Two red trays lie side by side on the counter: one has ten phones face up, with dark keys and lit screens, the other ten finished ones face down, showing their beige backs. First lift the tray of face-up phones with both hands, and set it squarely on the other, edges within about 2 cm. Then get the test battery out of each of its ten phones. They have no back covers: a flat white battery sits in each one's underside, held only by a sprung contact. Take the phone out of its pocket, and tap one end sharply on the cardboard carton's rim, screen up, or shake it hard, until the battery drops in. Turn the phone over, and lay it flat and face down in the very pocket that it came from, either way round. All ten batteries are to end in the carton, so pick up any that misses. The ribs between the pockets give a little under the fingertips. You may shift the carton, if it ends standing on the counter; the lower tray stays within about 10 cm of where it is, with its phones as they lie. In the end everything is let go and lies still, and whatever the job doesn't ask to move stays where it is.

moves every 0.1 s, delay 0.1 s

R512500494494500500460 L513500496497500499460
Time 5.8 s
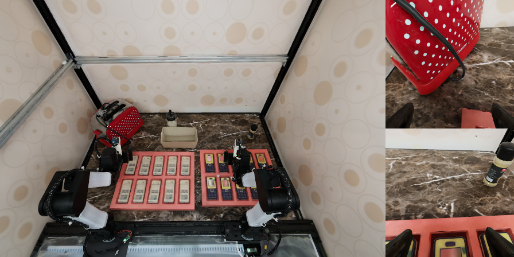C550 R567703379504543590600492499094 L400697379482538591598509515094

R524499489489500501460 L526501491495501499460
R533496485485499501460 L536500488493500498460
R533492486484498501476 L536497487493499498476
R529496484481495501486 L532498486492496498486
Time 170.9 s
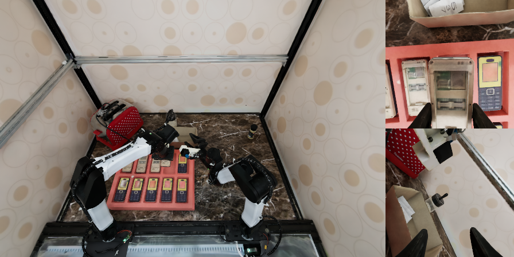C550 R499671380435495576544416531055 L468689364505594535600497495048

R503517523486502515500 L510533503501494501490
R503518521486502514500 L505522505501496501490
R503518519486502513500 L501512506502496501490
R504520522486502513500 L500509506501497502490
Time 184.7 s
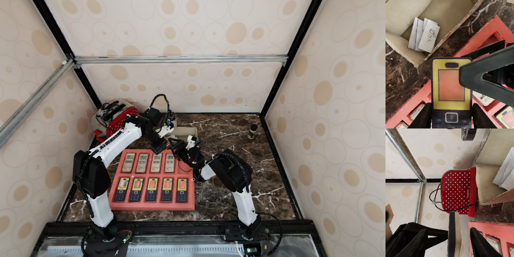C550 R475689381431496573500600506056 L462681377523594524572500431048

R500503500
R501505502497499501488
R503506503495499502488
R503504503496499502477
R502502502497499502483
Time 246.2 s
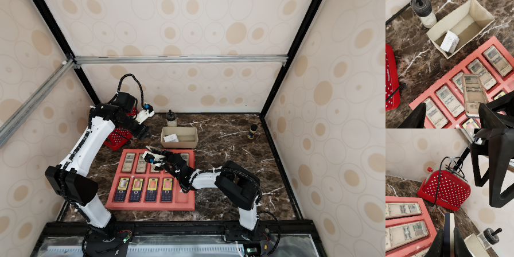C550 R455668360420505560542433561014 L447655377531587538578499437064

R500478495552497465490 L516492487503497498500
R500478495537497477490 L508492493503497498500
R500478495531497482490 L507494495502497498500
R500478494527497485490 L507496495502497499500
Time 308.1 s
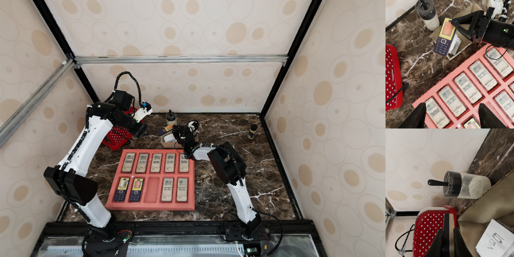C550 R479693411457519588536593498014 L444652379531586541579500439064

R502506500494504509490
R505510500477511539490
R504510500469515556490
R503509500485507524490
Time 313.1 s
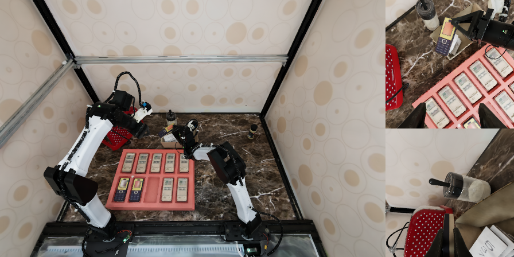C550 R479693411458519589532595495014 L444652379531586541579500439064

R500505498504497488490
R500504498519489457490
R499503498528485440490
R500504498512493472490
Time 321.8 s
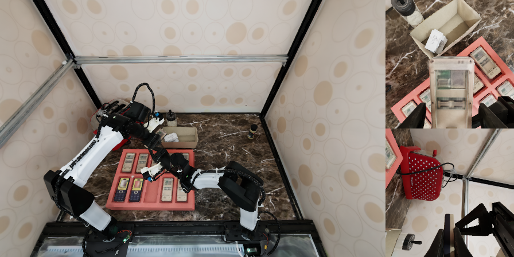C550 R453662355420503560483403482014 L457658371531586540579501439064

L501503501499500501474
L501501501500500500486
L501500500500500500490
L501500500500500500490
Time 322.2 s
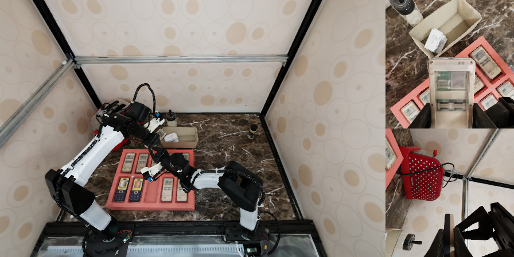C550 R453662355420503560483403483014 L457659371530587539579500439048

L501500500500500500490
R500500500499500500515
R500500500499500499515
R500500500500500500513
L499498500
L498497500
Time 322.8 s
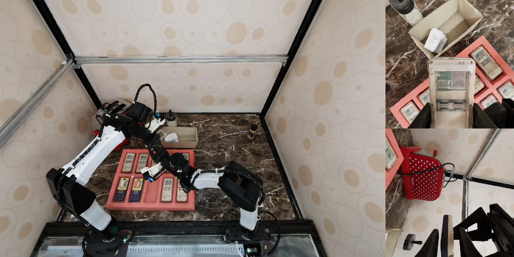C550 R453662355420503560483403483027 L458660371529587539579501439048

L498497500
R511500492500500500528 L499497500
R521500483500500500528 L499497500
R531498480499500501515 L498498499
R534488481500501504500 L498498499
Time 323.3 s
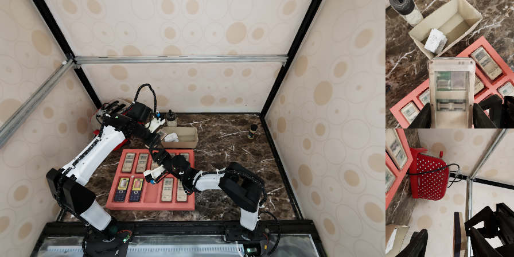C550 R456667353420507560480403485055 L458660371530587539579501439048

R530485492495502511500 L499498499
R527490503490503516500 L500498498
R526497512485503519500 L500498498
R529500516482503520500 L500498499
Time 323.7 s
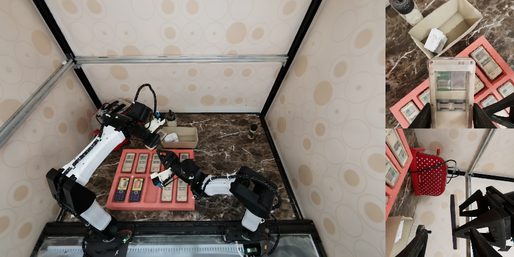C550 R465665351421504561488401491055 L458660371529587539579501439048

R528499515481502521500 L499507490499495500490
R527497513481501522500 L498516480498490500490
R526497513482501523500 L496524473497484500490
R525497515482501523500 L497525472497481499490
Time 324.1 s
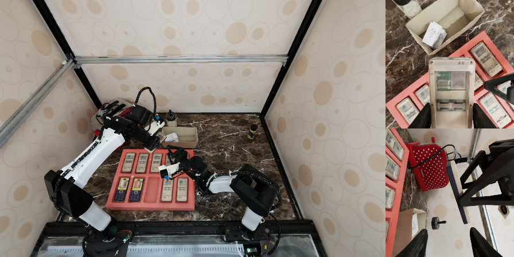C550 R475668358424503565505401511055 L457663367527589537581499442048

R518501518482500523500 L497524477499479499490
R510506521481500523500 L496525479499478499490
R503515524480500522500 L495526479499477499490
R500519527479500521500 L495525479500477499490
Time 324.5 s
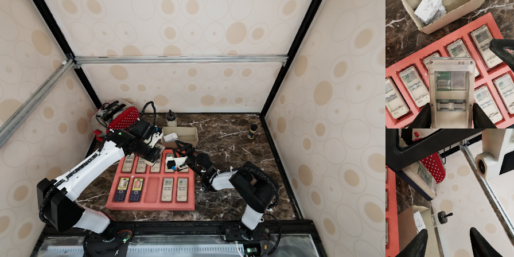C550 R483669366427499568527408527055 L456672356521591536590497456048

R499514531481501522500 L495525479500476499490
R500510532482501523500 L495526478500476499490
R500511532482501523500 L495527478499476500490
R500513531481501522500 L494527478499475500490
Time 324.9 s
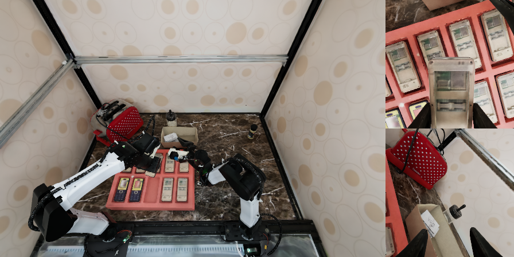C550 R484676376429499570544422544055 L455681346514592536596496473048

R500514531481502522500 L493525480499476500490
R500515531480502522500 L492523481499476500490
R499510521473500530500 L492522482501481500490
R499506511469499536500 L493521483502487500490
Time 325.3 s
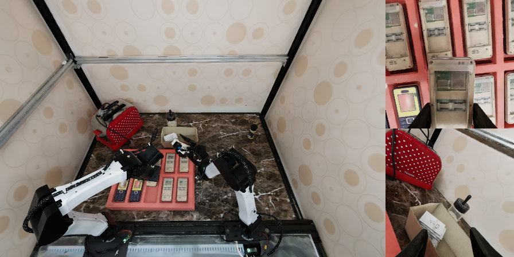C550 R485682387432498573561442555055 L454688338507594534600495492048

R499502503468498538500 L493519485502492501490
R498503501476498528500 L494512493503494501490
R498502501479498525500 L495511495503495501490
R498503501481499522500 L495511495503496501490
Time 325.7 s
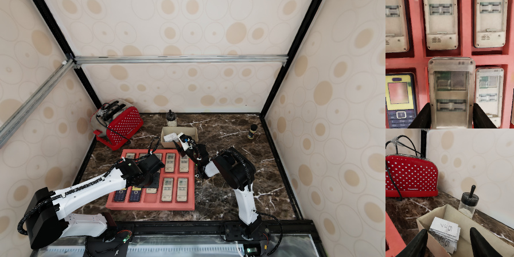C550 R486683389433496574573480566055 L453693333506594533600494498048

R498502502482499520500 L494512493503497502490
R498503502484499518500 L494511493502497502490
R499503502485499517500 L494510494502497502490
R498503502486499516500 L494509495502497502490
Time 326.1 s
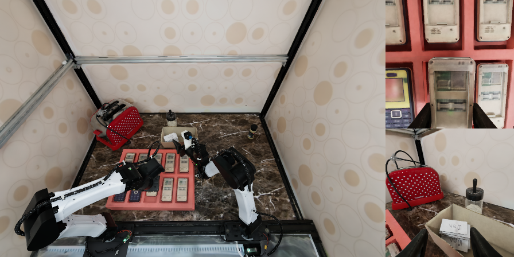C550 R486684389433495574574506567055 L453696330506594534600494499048

R498503502487499515500 L493510495503498503490
R498502502489499513500 L493509496503498503490
R498502502477499526500 L493507498502498503490
R498502502465498541500 L494505500502497503490
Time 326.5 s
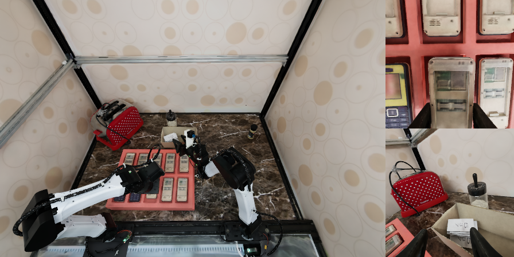C550 R486685389434495575571526565055 L453697328506594534600494499048

R498502502455498553500 L494504501502498502490
R498502502450498559500 L494504501502498503490
R499502502447498562500 L494504501502498503490
R499502502446498564500 L494505501502498503490
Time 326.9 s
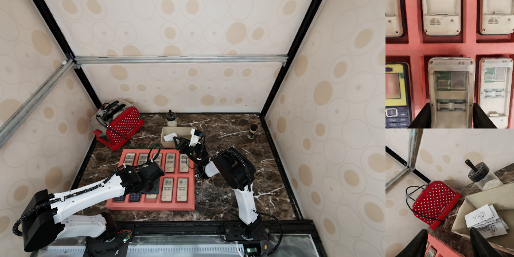C550 R486688389436495577545578543055 L453697328506594534600494499048

R498502502460498546500 L494504500502499503490
R498502502475499529500 L496503500
R499502502488499514500 L498501501
R499502502494500506500
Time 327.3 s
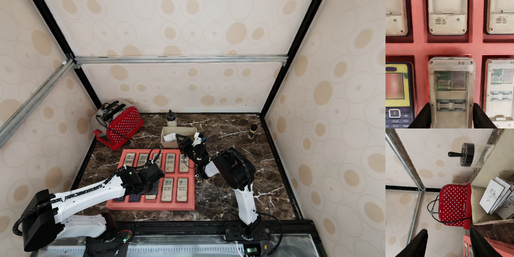C550 R484689388438496578505600509055 L452698328503593536600496500048

R499502502497500502500
R499502502
R499502502
R499503501
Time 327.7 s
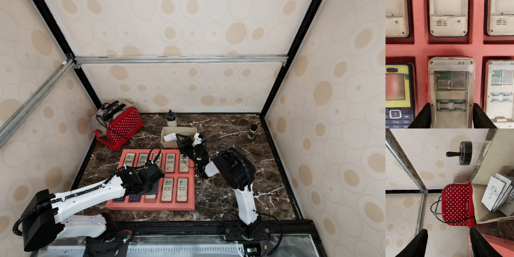C550 R484689388438496578500600505055 L451698328503593536600497501048

R500505501
R500505500
R500504500
hold
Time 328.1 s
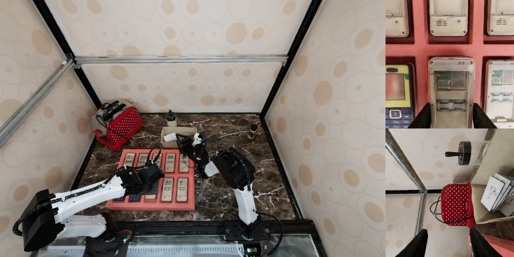C550 R484690388438497578500600504055 L451698328503593536600497501048

hold
hold
hold
L500500498
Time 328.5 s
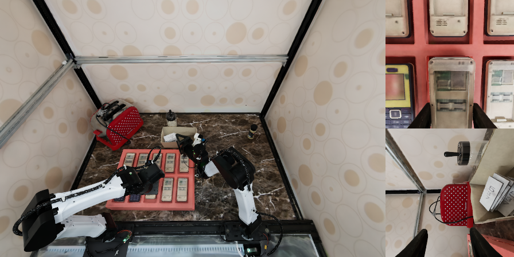C550 R484690388438497578501600504055 L451698328503593536600497501048

L501500497
L501500497
L500500497
L498507497497499503490
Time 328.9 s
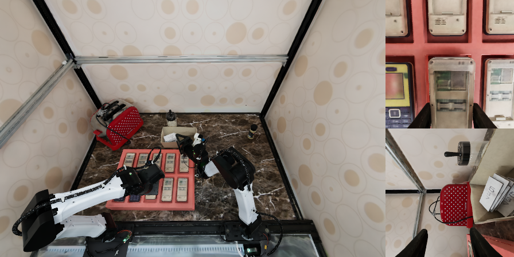C550 R484690388438497578501600504055 L452698328504593536600496500048

L497514496495499506490
L497514497495499506490
L497511497496499505490
L498505498498500502514
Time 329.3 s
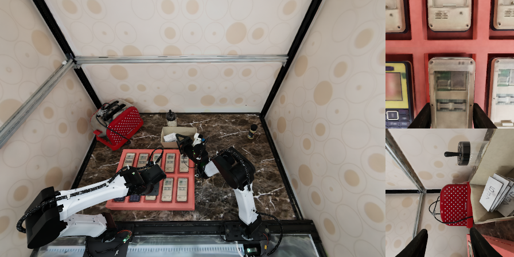C550 R484690388438497578501600505055 L451701327500594534600500500048

L499503498
L499503498
L499503498498500501491
L499503498498500501491
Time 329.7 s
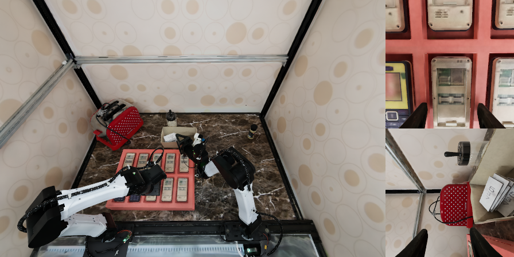C550 R484690388438497578501600505055 L451701327500594534600500501059

L499503498498500501494
L499502498
L499502498
L499501498
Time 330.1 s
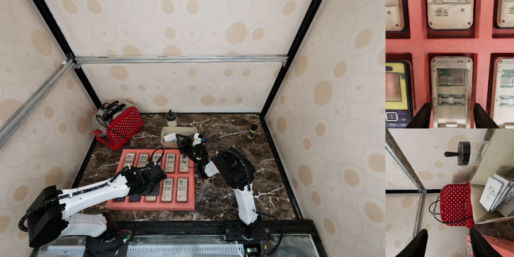C550 R484690388438497578501600505055 L451702327499594533600501501052

L499488498
L499476499
L487476500
L474481501502500498500
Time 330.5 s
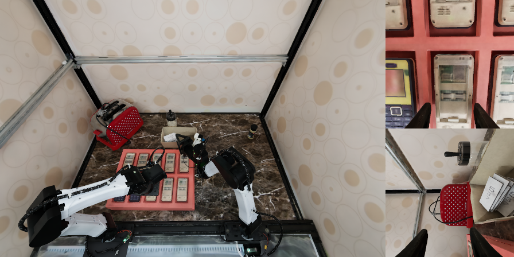C550 R484690388438497578501600505055 L451699327498595532600502501052

L475489499
L472496497501502500510
L475500497500504501510
L474500499500504500506
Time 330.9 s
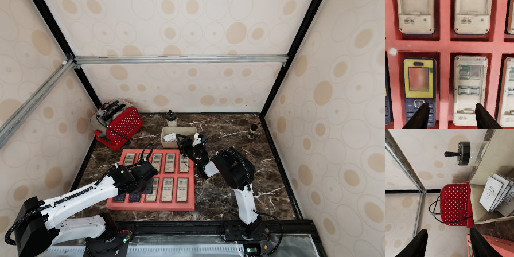C550 R484690388438497578501600505055 L443696327499594533600499503058

L483498500501504500500
L488499500501505500500
L490503499500505500500
L489504499500503500500
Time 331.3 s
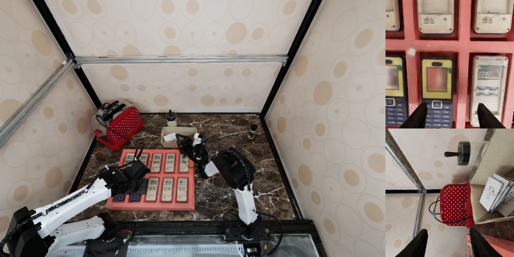C550 R484690388438497578501600505055 L437697327499594533600500502061

L492502501501503499500
L494501502502503499500
L494501503502503498500
L494500503502503498500
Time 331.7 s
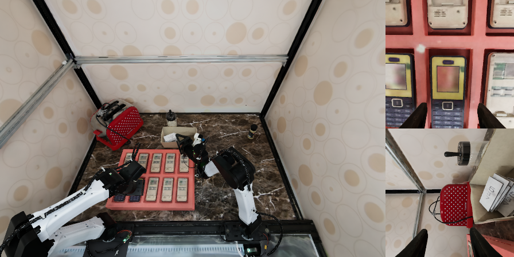C550 R484690388438497578501600505055 L433699326498595532600501502061

L496499504503503498500
L500498504503503498500
L502498504503503498500
L503497504503502498500
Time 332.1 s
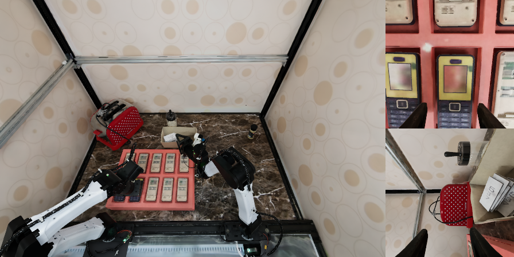C550 R484690388438497578501600505055 L431699326499595531600501501061

L503497504503502498500
L502497504503501498500
L503497504503501498500
L502497504502501498500
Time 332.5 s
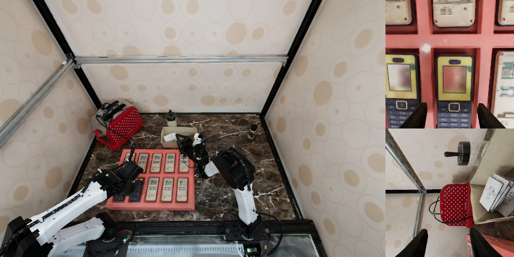C550 R484690388438497578501600505055 L431699326499595532600501500061

L502498503
L501499502
hold
hold
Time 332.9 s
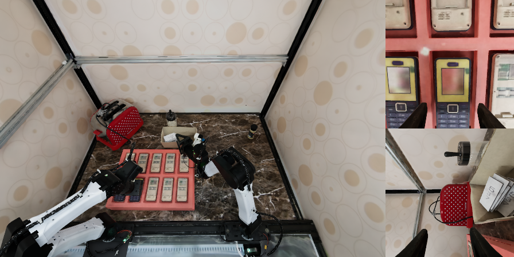C550 R484690388438497578501600505055 L431699327501594533600499500061

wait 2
L500503500
L501507499500499500500
L502512500
L502515502
L502516503
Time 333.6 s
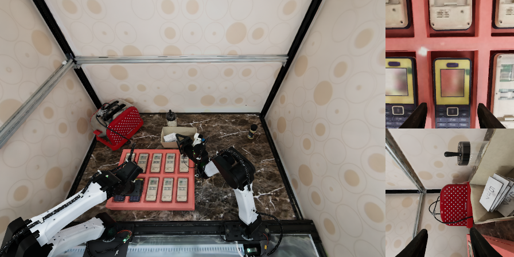C550 R484690388438497578501600505055 L432701327501594534600499499061

L502518502
L502517502
L502519502
L502518502
